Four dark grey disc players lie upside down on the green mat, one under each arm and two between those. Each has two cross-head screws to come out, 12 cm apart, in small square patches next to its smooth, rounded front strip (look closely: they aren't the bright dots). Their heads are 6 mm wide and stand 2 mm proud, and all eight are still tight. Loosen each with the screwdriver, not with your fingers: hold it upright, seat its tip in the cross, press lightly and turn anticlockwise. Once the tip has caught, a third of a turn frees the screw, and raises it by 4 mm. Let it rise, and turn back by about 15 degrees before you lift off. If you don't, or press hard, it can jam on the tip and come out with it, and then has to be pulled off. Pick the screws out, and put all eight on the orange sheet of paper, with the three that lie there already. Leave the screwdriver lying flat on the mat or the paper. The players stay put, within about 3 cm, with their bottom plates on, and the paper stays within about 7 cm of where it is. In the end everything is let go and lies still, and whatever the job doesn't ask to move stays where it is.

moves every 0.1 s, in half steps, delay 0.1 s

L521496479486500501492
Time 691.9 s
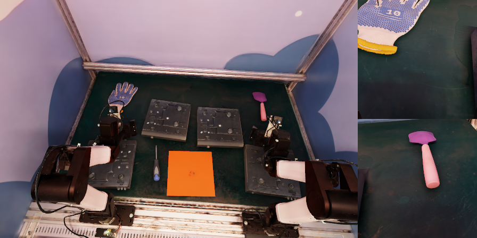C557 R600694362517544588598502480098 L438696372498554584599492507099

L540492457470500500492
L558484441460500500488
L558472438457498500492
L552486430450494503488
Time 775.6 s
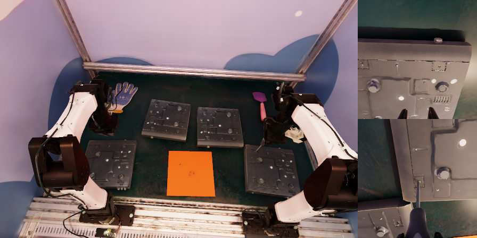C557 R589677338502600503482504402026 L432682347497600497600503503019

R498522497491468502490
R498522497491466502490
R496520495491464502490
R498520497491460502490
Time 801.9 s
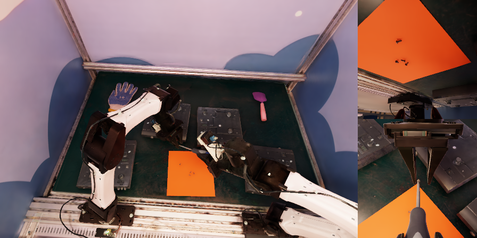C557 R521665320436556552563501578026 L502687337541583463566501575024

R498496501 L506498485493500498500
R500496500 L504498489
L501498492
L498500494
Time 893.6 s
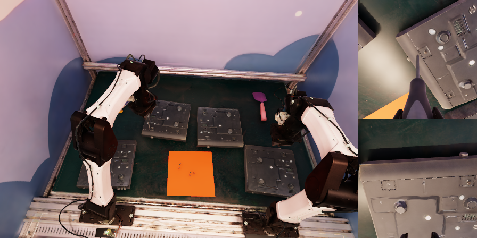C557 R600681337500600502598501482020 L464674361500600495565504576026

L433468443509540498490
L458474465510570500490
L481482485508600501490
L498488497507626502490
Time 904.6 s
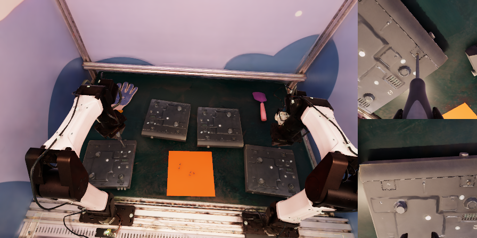C557 R600681337500600502598501482020 L440676343501600499563500578026

L505502506497438500490
L506502508497440500490
L506502508497440500490
L505502506497440500490
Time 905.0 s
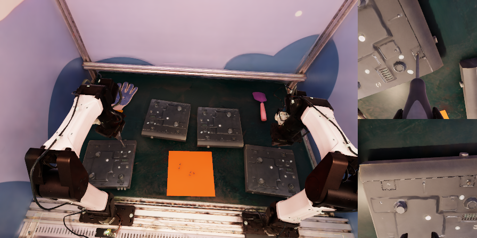C557 R600681337500600502598501482020 L440676343502600500536500593026

L503502508497440500490
L503502508497456500490
L503506508497472500490
L503508508497484502490
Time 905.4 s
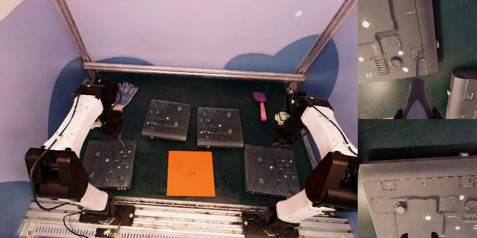C557 R600681337500600502598501482020 L440676343503600500514500599026

L503512508497492502490
L500500500500500500490
hold
hold
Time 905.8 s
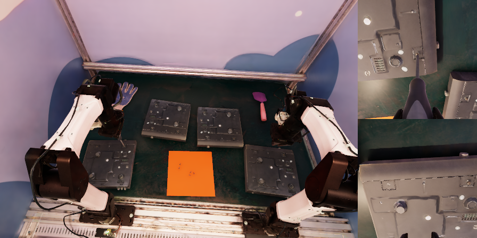C557 R600681337500600502598501482020 L440676343503600500512500599026

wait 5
L499510496496498501490
L500520493491498502490
L500520493491504502490
L500520493491512502490
L500520493491518502490
L498520491491522502490
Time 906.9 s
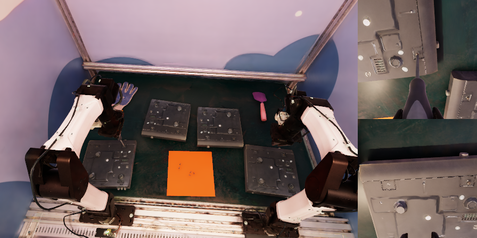C557 R600681337500600502598501482020 L440676343503600500515500599026

L500520493491524502490
L500520493491524502490
L500518493493524500490
L500520493493526500490
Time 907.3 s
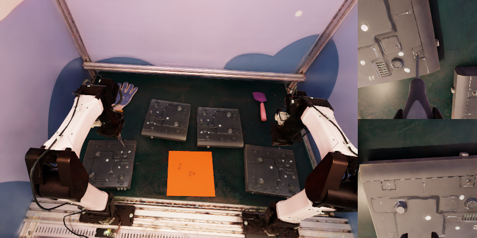C557 R600681337500600502598501482020 L440676343502600500526500597026

L498520491493526500490
L498520491491526502490
L500520493491512502490
L500520493491498502490
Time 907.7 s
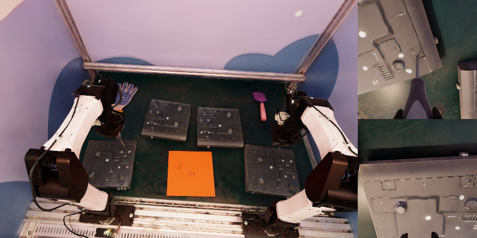C557 R600681337500600502598501482020 L440676343502600500537499593026

L499506498496494501490
L498494501500494500490
L498476501
L497460502
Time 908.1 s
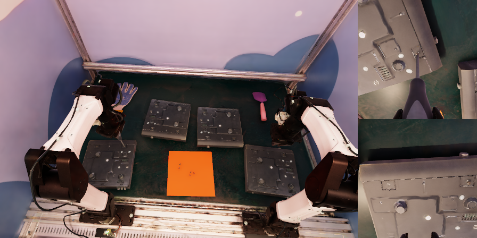C557 R600681337500600502598501482020 L440676343502600500537499593026

L494458505501508502490
L490466503498522501490
L464486495492534503490
L441494495491542505490
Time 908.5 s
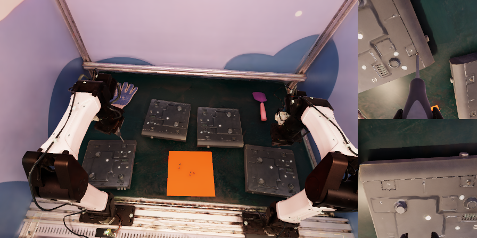C557 R600681337500600502598501482020 L440670344502600503542496591026

L422498500492542506490
L414502503492542506490
L417502503494542505490
L444502503492532503490
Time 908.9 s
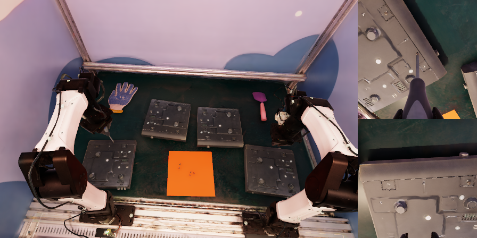C557 R600681337500600502598501482020 L426670345501600502557498582026

L474500502494562505490
L491500502495590506490
L477500503496586505490
L461502502495566504490
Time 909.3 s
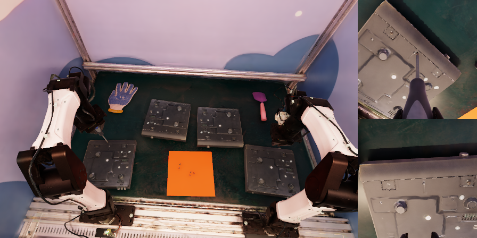C557 R600681337500600502598501482020 L423670345501600501577499564026

L452504504495544504490
L454504505495530504490
L464502505495524504490
L474500505497518502490
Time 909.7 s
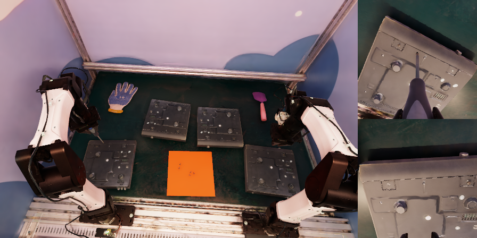C557 R600681337500600502598501482020 L417671345500600501589500545026

L477502503497516502490
L478506501495518504490
L477510500495518504490
L476512498495520504490
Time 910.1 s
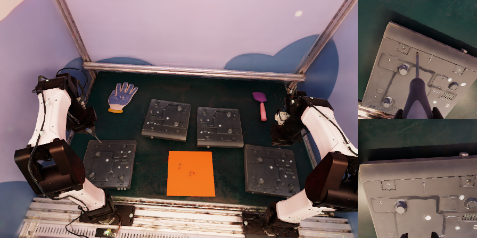C557 R600681337500600502598501482020 L415671345500600501593500537026

L476514495495520504490
L480514497494514502490
L487514500494508502490
L490512500494504502490
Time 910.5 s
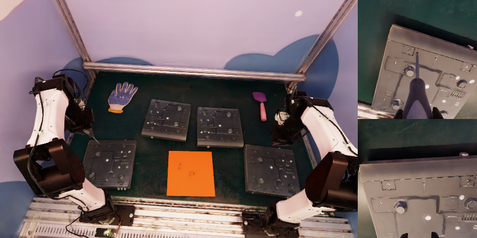C557 R600681337500600502598501482020 L413671344500600501595500530026

L491512502494502502490
L491512502494500502490
L491512502
L493508500
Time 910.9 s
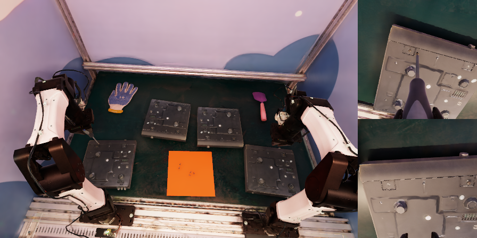C557 R600681337500600502598501482020 L412672344499600500596501529026

L496502501
L496500501
hold
hold
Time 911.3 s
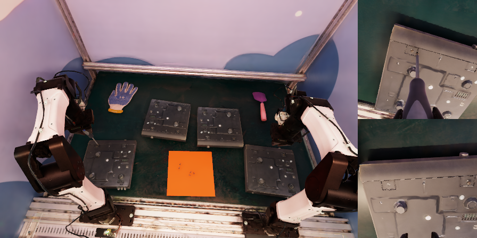C557 R600681337500600502598501482020 L412673344499600498596502529026

hold
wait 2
L503472500
L504446499
L513440497507514492490
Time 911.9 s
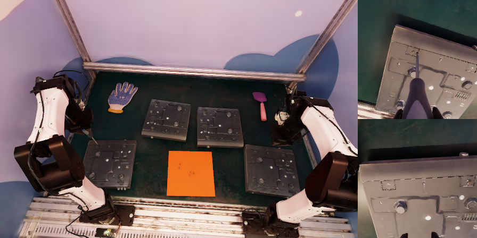C557 R600681337500600502598501482020 L411670346498600500596502529026

L526454488508526484490
L555474473509534478490
L581476468512538476490
L584476471514532479490
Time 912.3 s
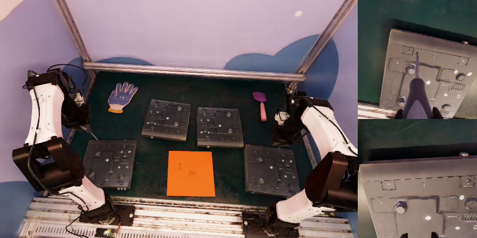C557 R600681337500600502598501482020 L414666345504600503598496518026

L594480471515532481490
L599488472517532479490
L600494473517530479490
R473492501496508505500 L601490478521530481490
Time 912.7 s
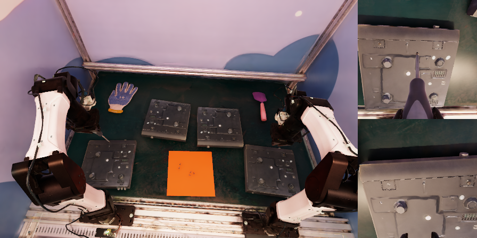C557 R600681337500600502598501482020 L428664340513599507599487502026

R446484501493514510500 L602488482523530480490
R426478502491520512500 L601490483523528480490
R414476503488524514500 L601492483523526480490
R413478499485528517500 L602492482525526480490
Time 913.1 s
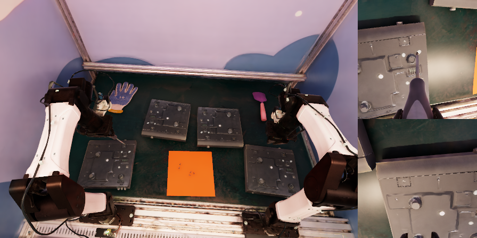C557 R593679338497600501597503477020 L440663336519597512598482487026

R418480498485530517500 L599490484525524480490
R415478495484530515500 L599488484525522480490
R414476493482530516500 L600488489526520478490
R415476495482530516500 L597490488524520479490
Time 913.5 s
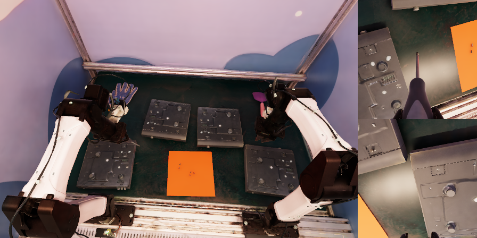C557 R579675339489599496593509465020 L456663332528594518593479469026

R415478495481530515500 L598488490526520478490
R414478493478530514500 L600486492529520478490
R414478493480530513500 L598486490529518478490
R414478493478530514500 L598484493530518480490
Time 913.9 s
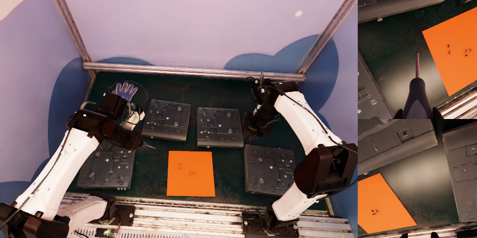C557 R566672339482598491588512453020 L470664327536590522586477454026

R414476490478530514500 L598482496531516481490
R417476493477528513500 L593482499531514481490
R414478493477528513500 L593480499534514482490
R413478491477528513500 L594478501535514480490
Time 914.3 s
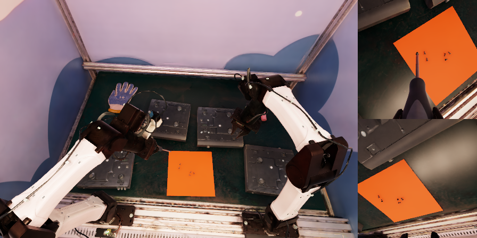C557 R553668340475596487580513442020 L484665323543586526578479441026

R416480489477528513500 L594474501537514479490
R423488489474528512504 L597476501539514478490
R431496490471530512500 L600476502540514477490
R447502490475526510500 L588476506537512476490
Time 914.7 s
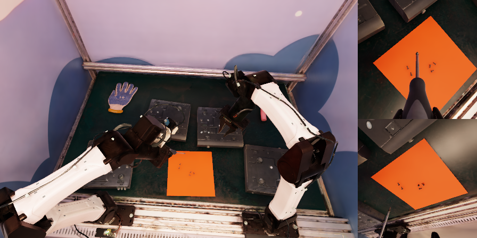C557 R542666340468593483573513433022 L496665320548582531571484431026

R456510489473526511500 L568478513540514477490
R461516489471528512500 L547480519545516476490
R463542488468530514500 L535488516549522475490
R465566484468530514500 L530482512552524475490
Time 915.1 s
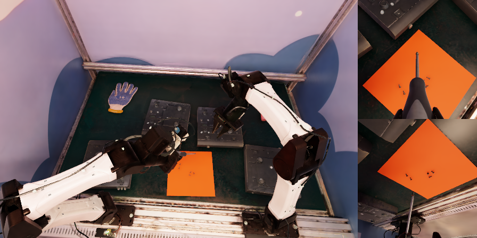C557 R536668338461589477562507422023 L503670319555575538563493423026

R472566486473524511500 L529468511546522475490
R470550493485516509500 L531454511536516475490
R466536498495508509500 L531450511527510476490
R467536493498504507500 L526452508520508480490
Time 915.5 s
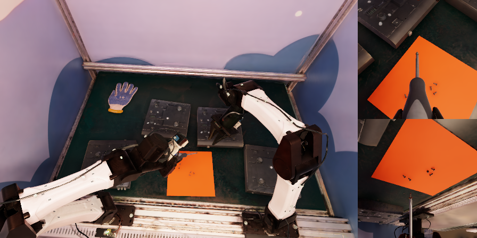C557 R533677336456585471554500416023 L504671320561567542556501417026

R469534489496502505500 L522458506517506482490
R473528491 L520462503513504485490
R481516495 L517464502512504483490
R482514493 L516468501511504484490
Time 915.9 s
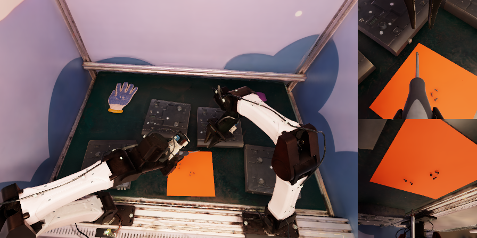C557 R530682335456585471554499416023 L505669320563564544555502417026

R483514491 L512474503509502488490
R483516488 L510484503505502494490
R482516486 L507492502
R483514488
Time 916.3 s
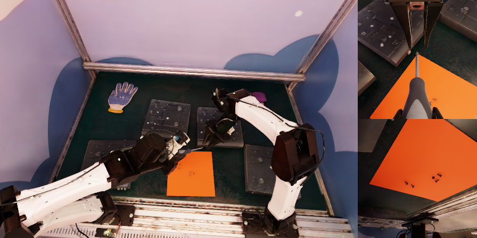C557 R529684334455585471553499415023 L506666321566559546555503416026

R484510489
R488504491
R491500492
R493500490
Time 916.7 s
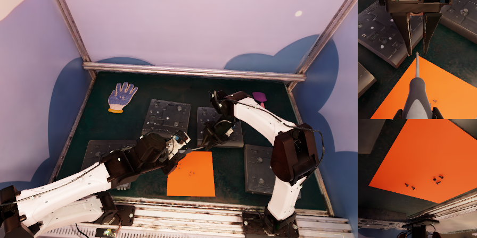C557 R528685334455585472553500415023 L507666321567559546555503416026

R493500490
R493500490
R493498490
R495498494
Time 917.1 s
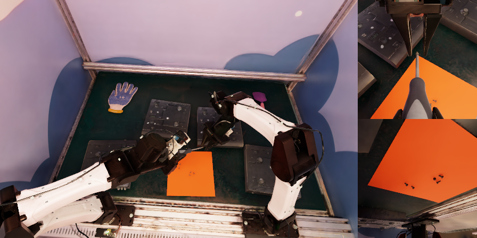C557 R527686334454584471553499415023 L507666321566559546555503416026

R498498497
hold
hold
hold
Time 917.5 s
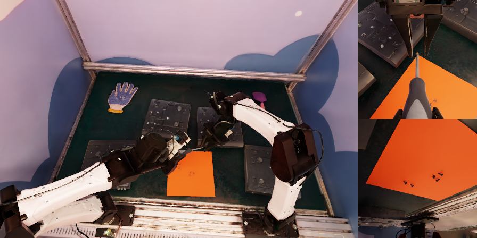C557 R527686333454584470553499415023 L507666321566559545555503416026

R496502498503500500495
R490504497503500500495
R490504497503500500495
R491498502503500500495
R498496504503500500495
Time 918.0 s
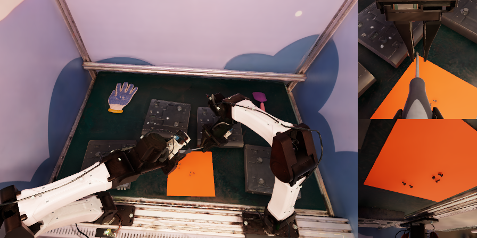C557 R526687332454584470554499416017 L507666321566559546555503416026

R500496503501500502495
R500494503503500500495
R500496503503500500495
R500496503503500500495
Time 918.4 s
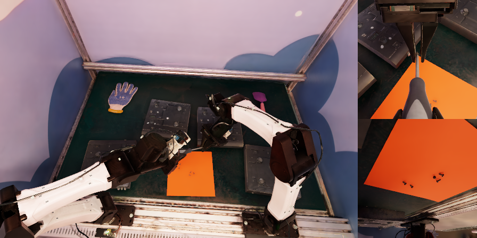C557 R525687332454584470554499416009 L507666321566559546555503416026

R500496503503500500495
R500496503500500500495
R500496503500500500495
R500496503
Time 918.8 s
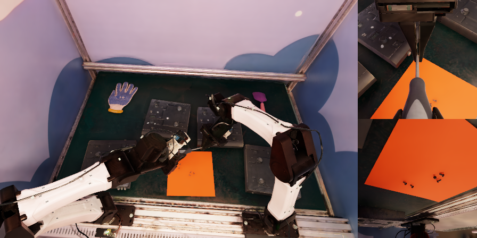C557 R525687332454584470554499416004 L507666321566559546555503416026

R500496503
R500496503500500500509
R500496503
R501496502
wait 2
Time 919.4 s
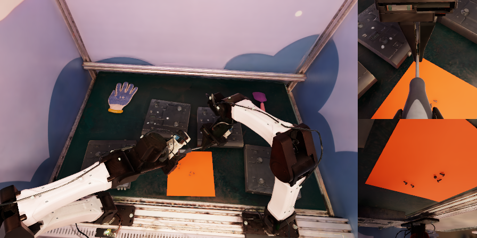C557 R525686333454584470554499416005 L507666321566559546555503416026

hold
L499504498
L499504498
hold
L499504498
L499504498
L499504498
L499504498
L499504498
L499504498
L499504498
L500504497
L499504498
hold
hold
L499504498
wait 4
L496500495502502503490
L492496493508506507490
L484490489510508507490
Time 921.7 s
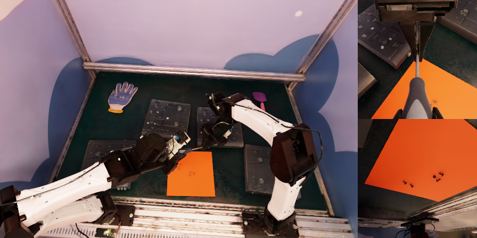C557 R526686332454583470553499416005 L507666321567559546554504416026

L479486486512510509490
R502504503 L471480482509508508490
R506508508506500495500 L466474478506506508490
R513512510507500492500 L459468473504504505490
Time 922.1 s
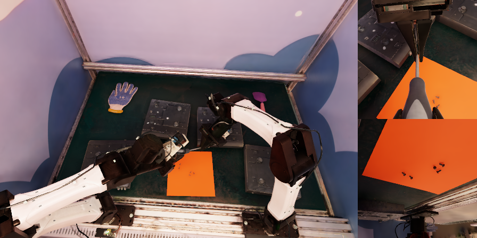C557 R524685331452581468554499416005 L503664318567559546550509414026

R511510511507500492500 L458462472
R508508504 L459452476
R503504500 L460446478
L473452488
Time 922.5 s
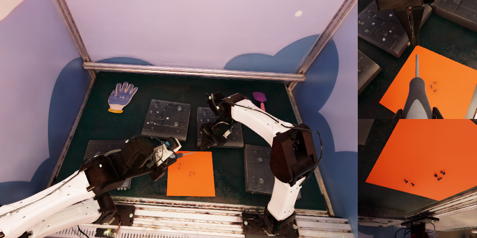C557 R525686333454584471554500416005 L497661314567560544549510413026

L486464495
R499500496 L496474501
R499500496 L498476504
R499500496 L500472507505498496490
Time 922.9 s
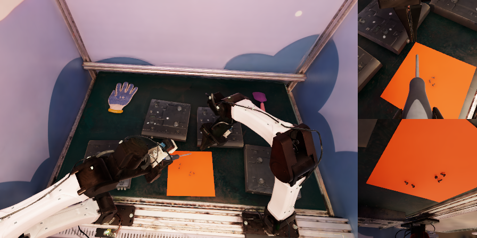C557 R525686333454584471554500416005 L495660312566561543548510413026

L502470506505498496490
L502472506505498496490
L502482506
L499494506
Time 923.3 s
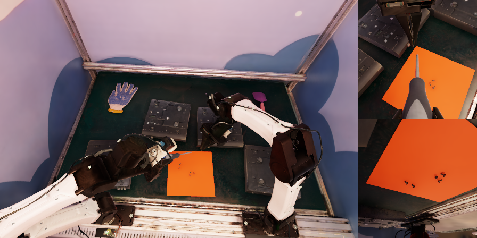C557 R525686333454584471554500416005 L495656312568559544548510413026

L498502504
hold
hold
hold
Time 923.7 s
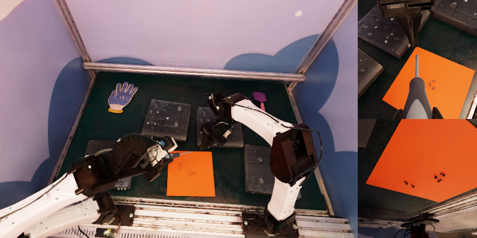C557 R525686333455584471554500416005 L495656312567559544548510413026

hold
hold
R502512496508496494500 L473502511
R504526492516492488500 L446508521
R505534491519490483500 L434510523
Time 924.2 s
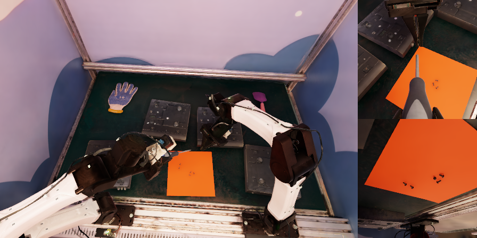C557 R526688331456585471555499416005 L491656317565559549553511416026

R505536496526486478500 L433520511488506504490
R507540502529486475500 L438534502476510511490
R509540505529488475500 L445536497469510512490
R509542508529488475500 L446526496467510510490
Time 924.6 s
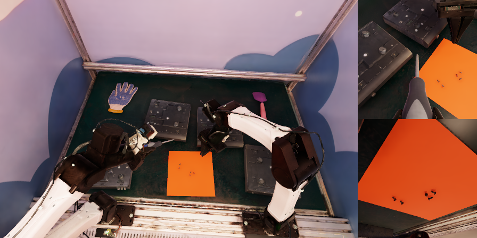C557 R526693329466591475561501421005 L478656323559561552560510420026

R508542514530486474500 L446524496466508508490
R508540517529488475500 L448522495469508509490
R506526518527466486500 L447524493466506508490
R505514519528446496500 L444524493466504508490
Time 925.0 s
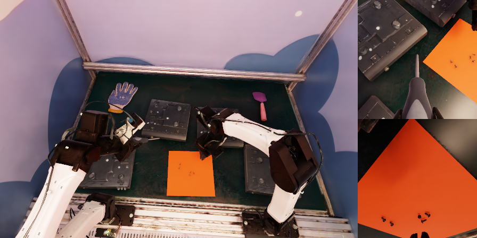C557 R527700327478596483569503427005 L465660329550574544564502423026

R503506518525434503500 L447522493468502507490
R503506513525424506500 L446520496468500507490
R500504510525416509500 L445522497466498508490
R502504509523418507500 L448522497468496507490
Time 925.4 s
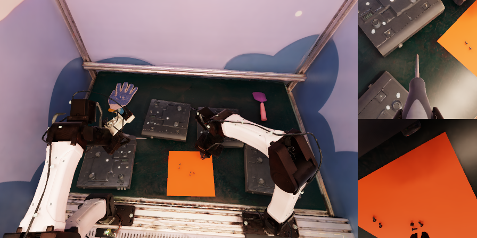C557 R528700329478597486588513454005 L453662334542583537569497428026

R500504507525416509500 L442524497467494510490
R500504507525412509500 L436524499466492511490
R500504507522416509500 L437524500467490510490
R500520507525432493500 L463520488461460495490
